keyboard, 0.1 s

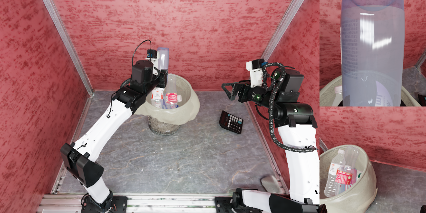R 294 441 469, -43 35 83, 90 19 39, 89. L 10 453 565, 41 24 88, 91 -17 -37, 43. Camera 880, 0 78 63, 100 0 0

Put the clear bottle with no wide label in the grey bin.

R> r1 L> a2 f5 w3 x43
